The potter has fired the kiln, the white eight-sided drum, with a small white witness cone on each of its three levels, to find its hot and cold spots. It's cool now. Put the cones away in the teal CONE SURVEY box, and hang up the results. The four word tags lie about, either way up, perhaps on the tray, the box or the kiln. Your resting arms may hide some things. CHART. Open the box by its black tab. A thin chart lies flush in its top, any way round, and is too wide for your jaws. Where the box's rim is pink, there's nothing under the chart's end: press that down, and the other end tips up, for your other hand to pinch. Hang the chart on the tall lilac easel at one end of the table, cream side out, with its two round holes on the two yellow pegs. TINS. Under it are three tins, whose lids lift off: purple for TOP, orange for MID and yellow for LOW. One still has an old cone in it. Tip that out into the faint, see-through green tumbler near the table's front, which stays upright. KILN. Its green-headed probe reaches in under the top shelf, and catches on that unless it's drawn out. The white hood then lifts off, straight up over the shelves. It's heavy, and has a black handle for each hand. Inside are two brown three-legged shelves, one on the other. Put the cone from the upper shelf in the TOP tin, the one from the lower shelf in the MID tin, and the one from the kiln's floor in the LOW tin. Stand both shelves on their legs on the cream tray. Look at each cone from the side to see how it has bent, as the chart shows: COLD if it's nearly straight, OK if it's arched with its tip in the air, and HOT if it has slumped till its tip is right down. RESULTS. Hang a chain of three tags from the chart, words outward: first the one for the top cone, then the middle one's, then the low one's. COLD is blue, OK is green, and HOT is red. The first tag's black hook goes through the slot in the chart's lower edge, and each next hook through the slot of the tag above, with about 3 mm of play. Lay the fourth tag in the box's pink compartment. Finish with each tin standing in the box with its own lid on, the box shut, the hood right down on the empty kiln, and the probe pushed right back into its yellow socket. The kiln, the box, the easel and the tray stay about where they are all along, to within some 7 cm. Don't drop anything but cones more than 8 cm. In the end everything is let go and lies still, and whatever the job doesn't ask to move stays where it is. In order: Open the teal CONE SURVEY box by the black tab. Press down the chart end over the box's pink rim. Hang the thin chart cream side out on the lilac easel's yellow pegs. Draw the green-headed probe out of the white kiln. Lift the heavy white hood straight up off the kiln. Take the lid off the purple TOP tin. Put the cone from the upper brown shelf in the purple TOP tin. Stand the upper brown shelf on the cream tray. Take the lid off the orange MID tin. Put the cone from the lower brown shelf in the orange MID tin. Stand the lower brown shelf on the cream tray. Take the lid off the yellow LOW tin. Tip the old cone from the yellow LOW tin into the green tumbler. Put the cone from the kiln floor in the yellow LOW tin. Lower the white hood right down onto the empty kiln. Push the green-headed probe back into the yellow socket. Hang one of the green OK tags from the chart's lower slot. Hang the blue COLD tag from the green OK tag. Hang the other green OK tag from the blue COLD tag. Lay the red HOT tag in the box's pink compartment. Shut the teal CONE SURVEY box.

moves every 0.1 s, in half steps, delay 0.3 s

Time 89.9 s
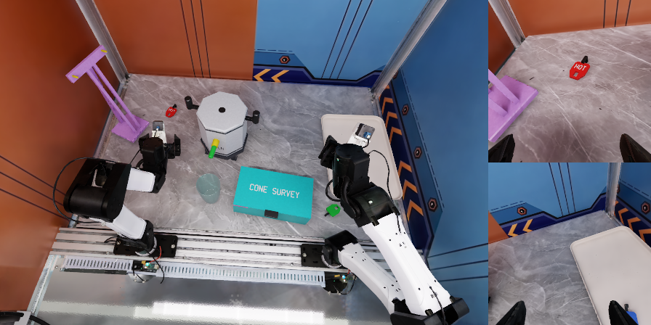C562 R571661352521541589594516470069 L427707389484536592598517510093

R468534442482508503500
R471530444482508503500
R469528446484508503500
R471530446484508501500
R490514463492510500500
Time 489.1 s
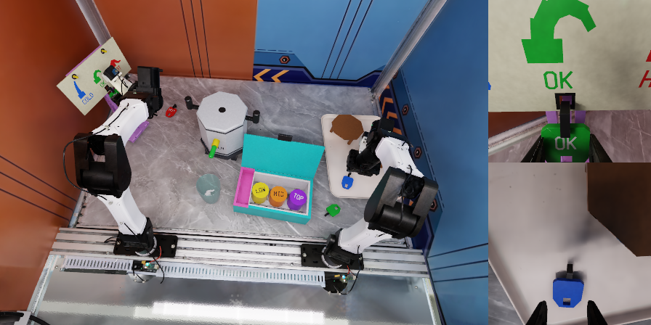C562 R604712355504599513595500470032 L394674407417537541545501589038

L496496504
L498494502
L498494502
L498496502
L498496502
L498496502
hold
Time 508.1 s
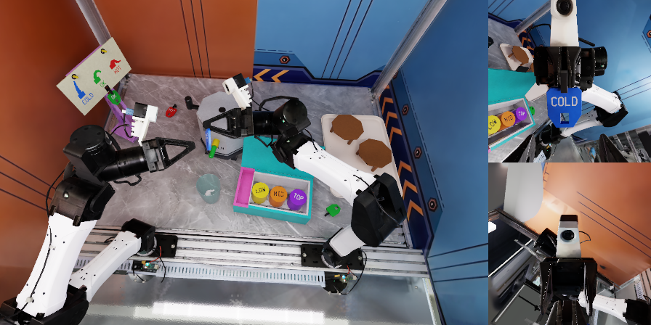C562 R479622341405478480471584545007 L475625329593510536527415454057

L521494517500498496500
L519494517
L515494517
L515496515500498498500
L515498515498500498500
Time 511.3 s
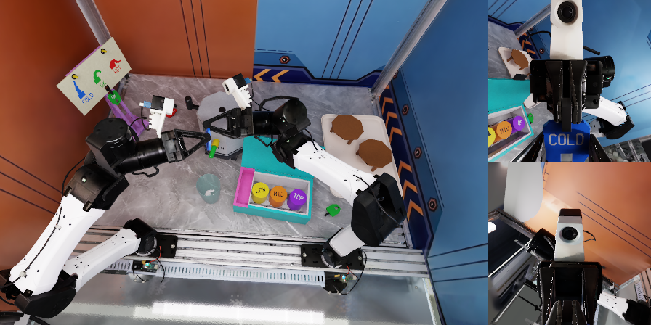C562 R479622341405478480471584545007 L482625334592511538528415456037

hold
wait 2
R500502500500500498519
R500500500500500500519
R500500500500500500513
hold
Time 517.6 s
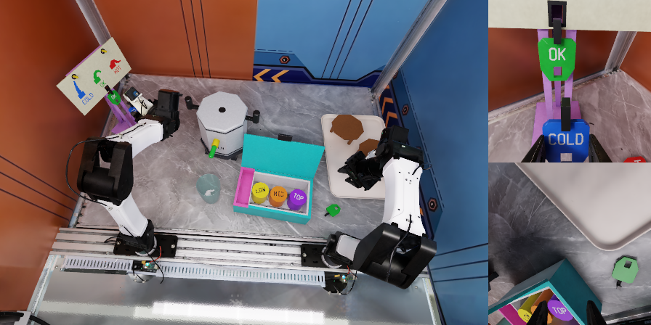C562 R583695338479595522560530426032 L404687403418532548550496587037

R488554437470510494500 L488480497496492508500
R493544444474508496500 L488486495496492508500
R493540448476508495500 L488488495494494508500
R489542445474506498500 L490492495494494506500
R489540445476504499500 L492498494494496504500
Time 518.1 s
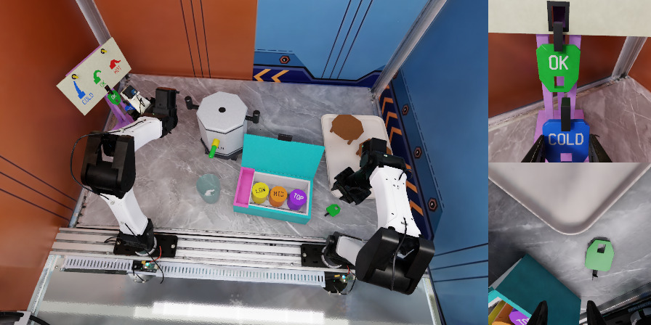C562 R581704329485598508558516420032 L403687404417530547548496588037

R491534450478504499500 L494502494494498502500
R491530452478504499500 L498506494
R489528455480504501500 L500506498
R489528453478504501500 L500504498
R489530451478504501500
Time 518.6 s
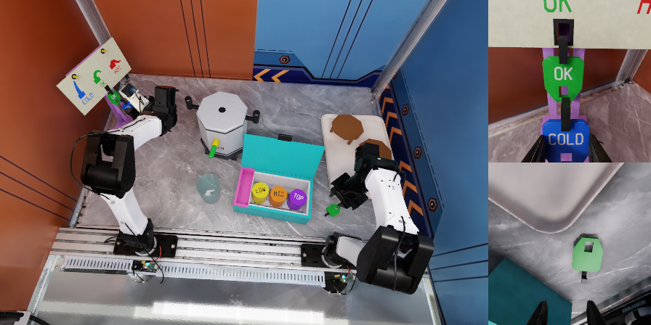C562 R581708325488599502558508419032 L401685403415528544546499589037

R489526453478504501500
R491522456480504503500
R494518460482504503500
R494518460482504503500
R494518460482504503500
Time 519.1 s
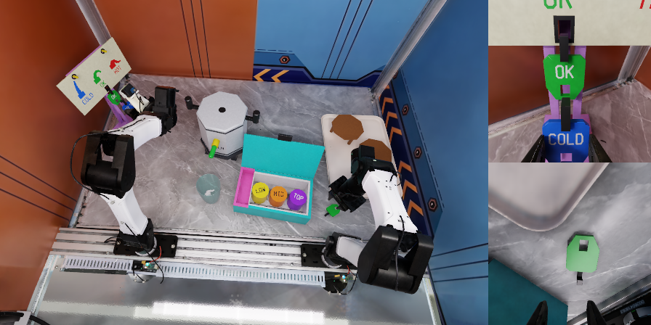C562 R580710324489599499557506418032 L401685403415529544546500589037

R492518460482504503500
R494512466484502503500
R495506476488502503500
R497502484494500500500
R497502490
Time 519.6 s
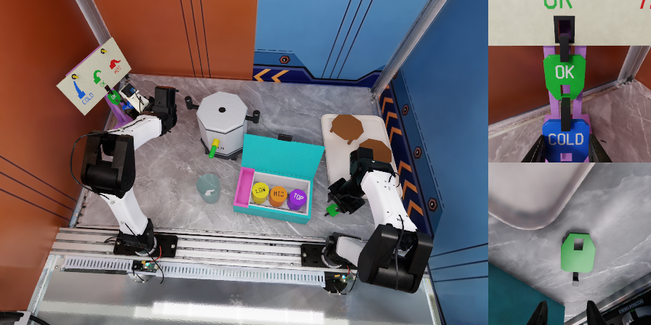C562 R580712321488599494556502417032 L401685403415529544546500589037

R500500494
hold
hold
hold
hold
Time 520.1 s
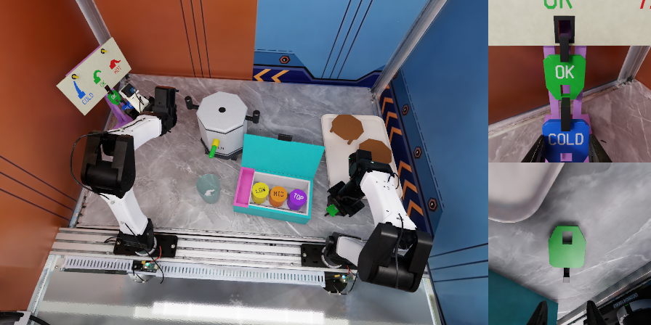C562 R579713319488599491556500417032 L401685403415529544546500589037

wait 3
L496506504
L490508509
L490506509
L490510509
L490514509
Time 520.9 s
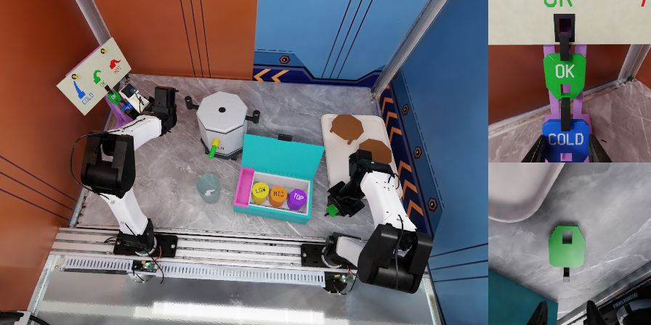C562 R579713319488599492556500417032 L401686403415529544546499589037

L494514508
L490514509
L490512509
L492512508
L496510506
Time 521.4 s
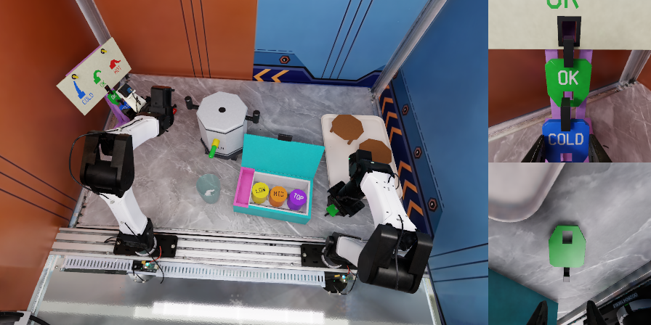C562 R579713319488599492556500417032 L398686404415529544546499589037

L502510506
L502510506
L502510506
L502510504
L502508504
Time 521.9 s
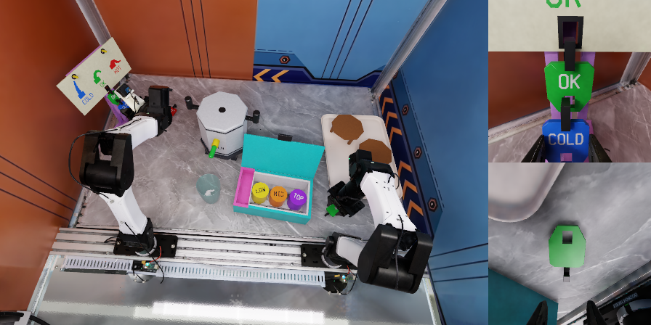C562 R579713319488599492556500417032 L397686404415529544546499589037

L502504502
hold
hold
hold
L498500502
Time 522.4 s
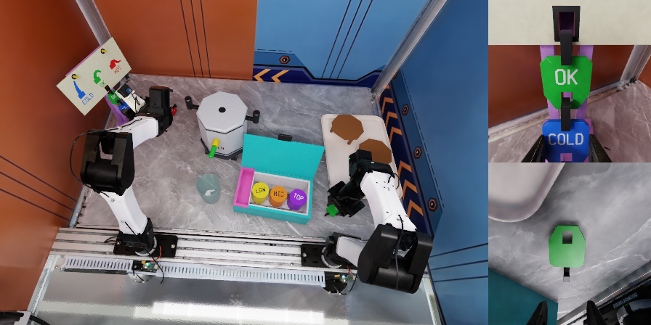C562 R579713319488599492556500417032 L397688405415529544546499589037

L496500504
L494500504
L490502503
L490500503
L492498500
L496500500
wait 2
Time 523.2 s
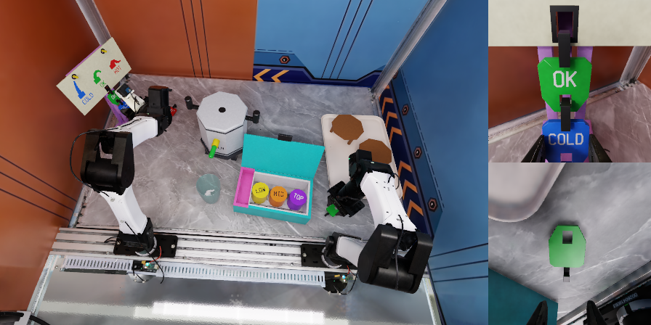C562 R579713319488599492556500417032 L396688405415529544546499589037

L494500502
L490500505
L486502507
L486502507
L490498507
L496496504
L500496504
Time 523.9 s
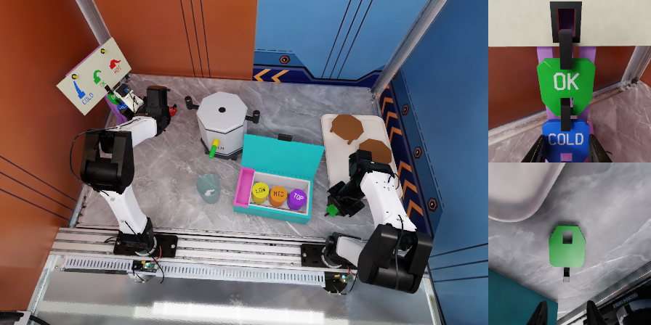C562 R579713319488599492556500417032 L395689406415529544546500589037

L500496502
L500500502
L502504502
L502508502
L502512500
L502510498
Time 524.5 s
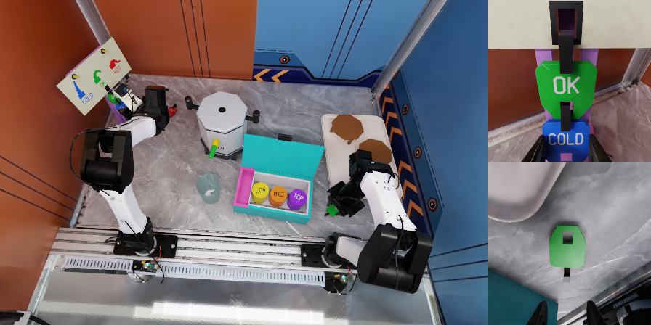C562 R579713319488599492556500417032 L394689406415529544546499589037

L502506498
hold
hold
hold
hold
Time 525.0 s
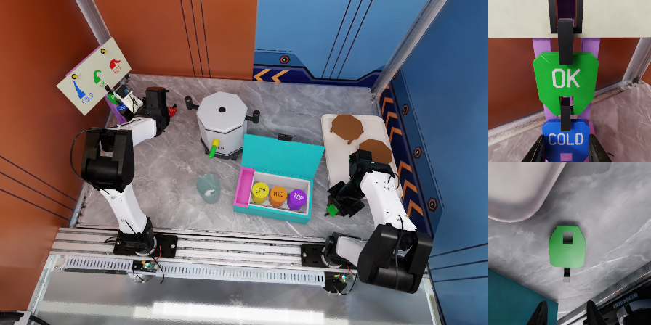C562 R579713319488599492556500417032 L394690406415529544546500589037

L502502500500500500516
L502500500500500500516
L500500500500500500511
hold
hold
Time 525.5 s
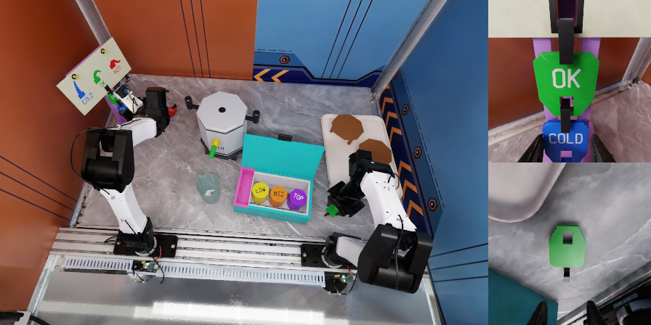C562 R579713319488599492556500417032 L394690406415529544546499589052

hold
L510498495
L519494491
L521492487
L523490483
L517486479
L511482477502494502500
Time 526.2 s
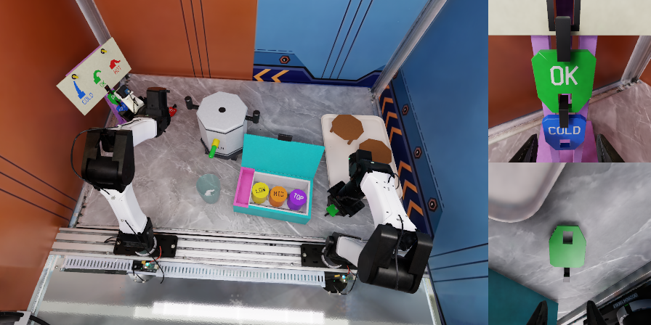C562 R579713319488599492556500417032 L397691406416530546548499588052

L511476477502494502500
L511472477502494502500
L507470480504494502500
L501466484506494504500
L495466486506494504500
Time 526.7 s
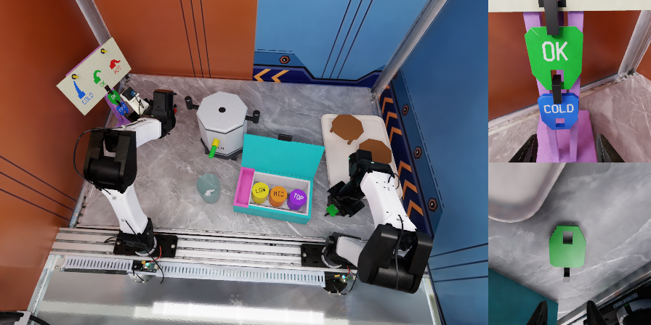C562 R579713319488599492556500417032 L400692405416531545548501588052

L495466486506494504500
L495466488506494502500
L495466488506494502500
L497470490506496502500
L500478496
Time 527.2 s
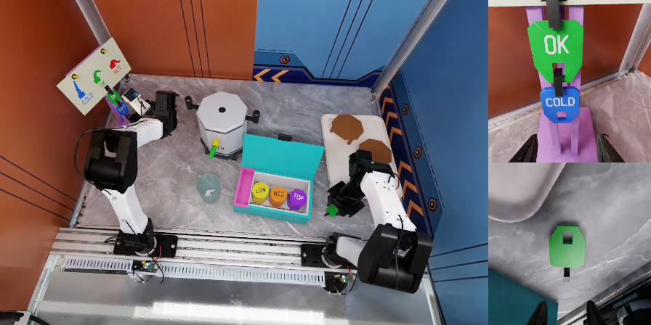C562 R579713319488599492556500417032 L401692404416531544547501588052

L500492500
hold
hold
hold
R496520504502504500500
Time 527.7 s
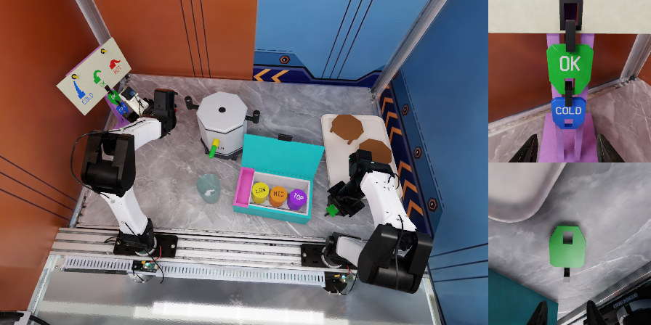C562 R579713319488599492556500417032 L400688403415529544545499589052

R492536508504508500500
R490546507506510498500
R490550495500510500500
R491544490498508500500
R495538488496506500500
R493534486494504502500
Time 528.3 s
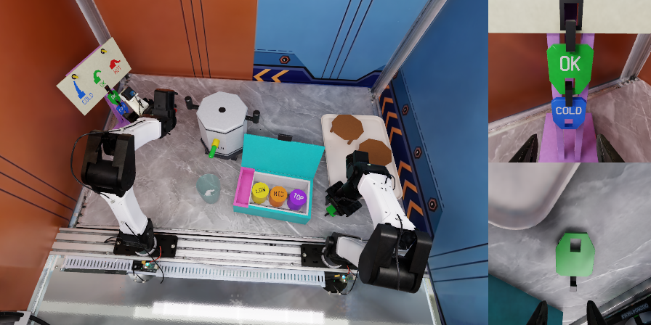C562 R578717320489599496555503416032 L400688403415529544545499589052

R495530484494504502500
R495530482492504502500
R493530478492502502500
R493530476490502503500
R493526478490502503500
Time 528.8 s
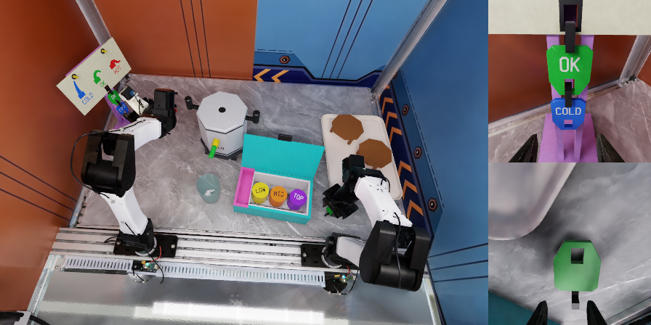C562 R578721320489599496554503416032 L400688403415529544545499589052

R495520482492504502500
R495518482492504502500
R495516482492504502500
R495516480492502502500
R495516480492502502500
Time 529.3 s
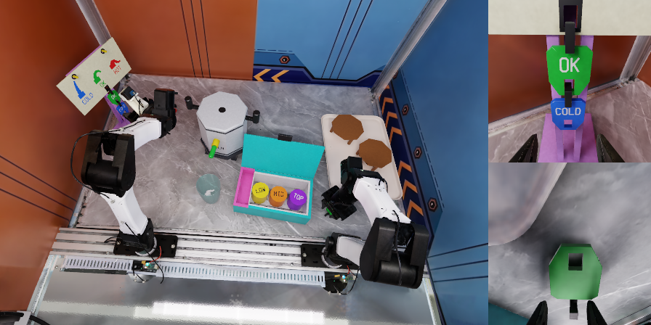C562 R578723320489599496554502416032 L400688403415529544545499589052

R495512482494502502500
R496506492
R498502498
hold
hold
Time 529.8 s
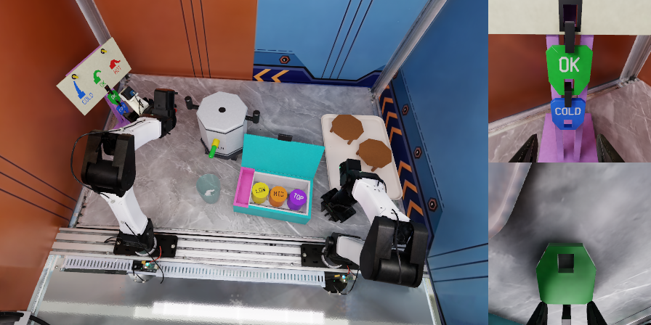C562 R577725317489599493553500416032 L400688403415529544545499589052

hold
R500500498500500500495
R500500498500500500495
R500500498500500500492
R500500500500500500492
R500500500500500500492
R500500500500500500492
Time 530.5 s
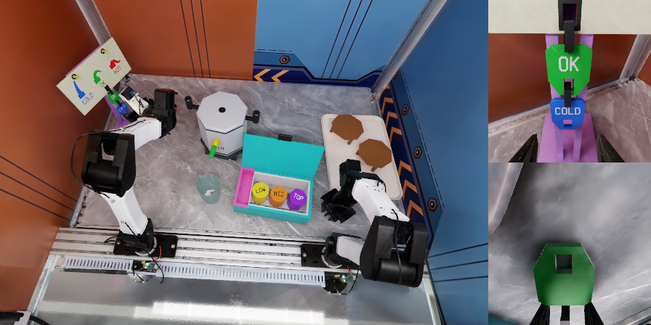C562 R577725317489599493553500415024 L400688403415529544545499589052

R500498500500500500492
R500500500500500500493
R500500500500500500494
R500500500500500500495
R500500500500500500495
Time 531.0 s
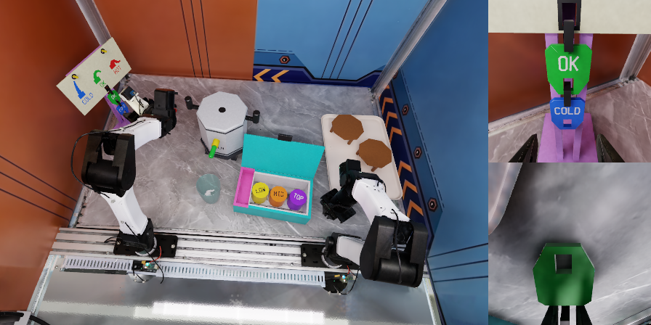C562 R577725317489599493553500415011 L400688403415529544545499589052

R500500500500500500495
R500500500500500500495
R500500500500500500506
hold
hold
hold
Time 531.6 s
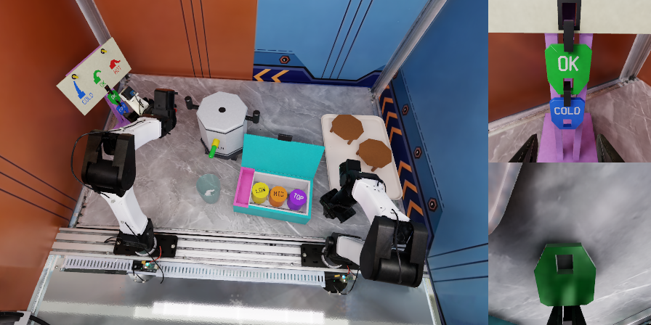C562 R577725317489599493553500415006 L400688403415529544545499589052

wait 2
R498478494498500500500 L517502485493508486505
R497458490496498500500 L534502470488516473505
R500436498506492500500 L551492455486522459500
R505420514516484497500 L563470444489524451500
R507418524528476496500 L567460440493522448500
R510418529534470494500 L567462440491522448500
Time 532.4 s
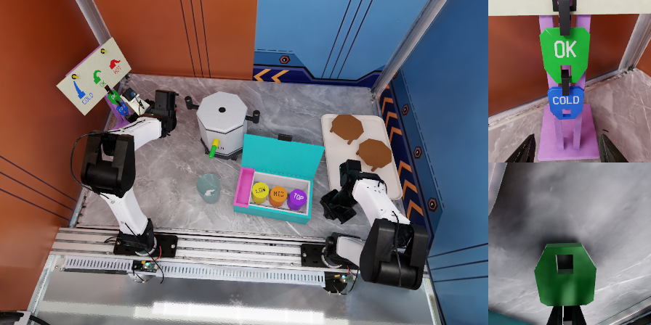C562 R577721316489599492554500416006 L404690401421539547551500586056

R512420535540466494500 L568470436487522447500
R513420543544466491500 L570474434485522447500
R515418551546466491500 L572470432485522447500
R515416557547466489500 L576466431487522447500
R518414565549466487500 L576462429487522445500
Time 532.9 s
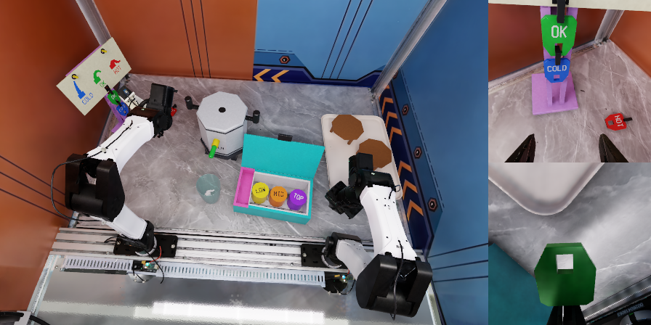C562 R579705322492598515567517428006 L418680392447563556561482577056

R516412569553466485500 L578460429485522445500
R517406577557466485500 L580456427485522445500
R515402583559466482500 L582456425485524445500
R511396587561466482500 L582456423485524445500
R507394588563466482500 L581452421485524445500
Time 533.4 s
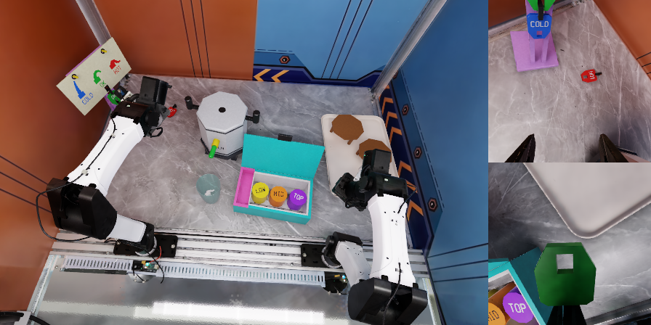C562 R581693331492592538580529447006 L431671383478578558562465570056

R501392586565466482500 L584448423485524443500
R497388586567466482500 L586446423483524443500
R489384587569466482500 L584444423483524443500
R485382587569466482500 L583442421483524443500
R479380583569464482500 L583438421483524443500
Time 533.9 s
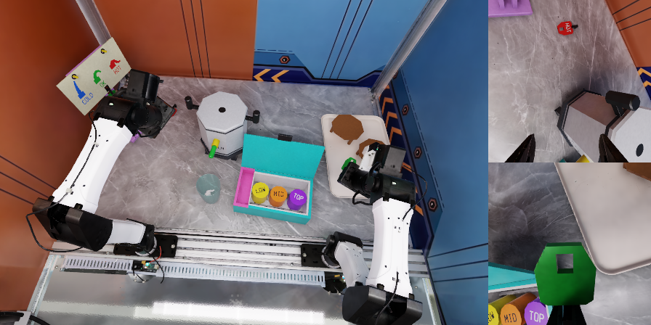C562 R581682342488579560589535471006 L445660373513583554558450564056

R473378580571462482500 L583434419483524443500
R464380574569462482500 L582430423483524443500
R458384571569462482500 L578430425485524445500
R465400556557470485500 L560444436487520457500
R461408550555470485500 L558442436485520457500
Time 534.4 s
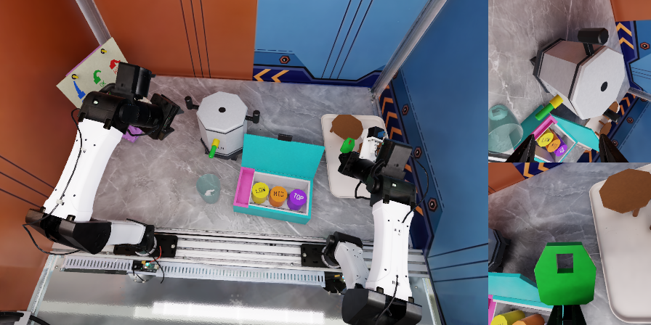C562 R577670353479560577594534498006 L459649364545578544548438562056

R457414549555470487500 L560436436485522455500
R462426542549474487500 L551444445488518461500
R454424541551472489500 L555444447485522457500
R446418539555470487500 L559442448483526455500
R430414538561464486500 L563446452483528451500
